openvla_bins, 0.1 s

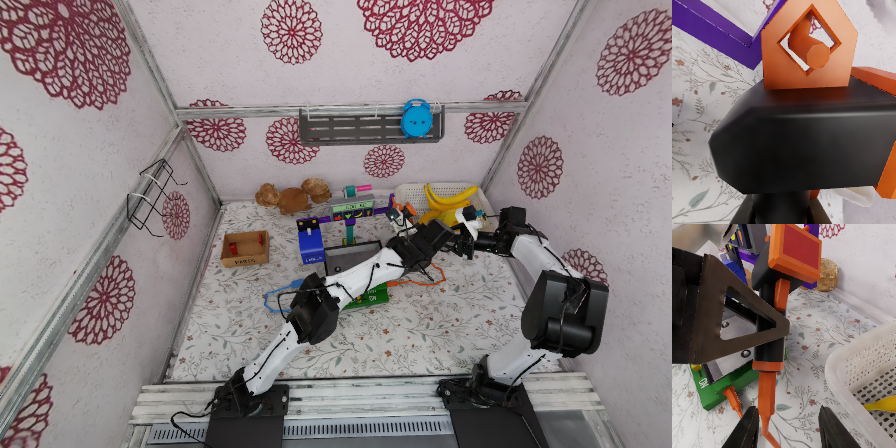R 325 40 841, -84 -9 53, 46 -63 62, 39. L 235 22 857, 16 -34 93, 74 -58 -34, 28. Camera 881, -2 -64 -77

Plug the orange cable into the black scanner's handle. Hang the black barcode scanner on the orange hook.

128 128 128 128 128 129 111 126 128 132 136 119 134 0
